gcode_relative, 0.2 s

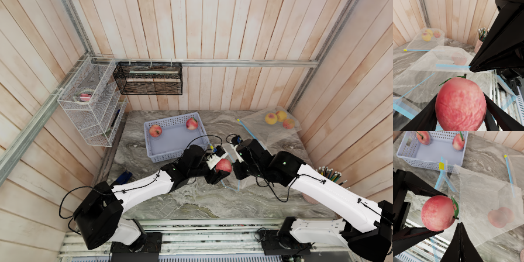R 234 -105 235, 53 23 -82, 41 -91 1, 1. L 241 -53 201, 28 -86 -42, -93 -36 12, 68. Camera -117 72 882, 63 -2 -77, -2 -100 1

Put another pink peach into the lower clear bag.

T1 G91 G1 X0.0 Y0.0 Z0.0 A0.0 B0.0 C0.0 S0.0
T2 G91 G1 X-1.5 Y-5.7 Z-11.1 A1.6 B0.9 C-0.4 S63.3
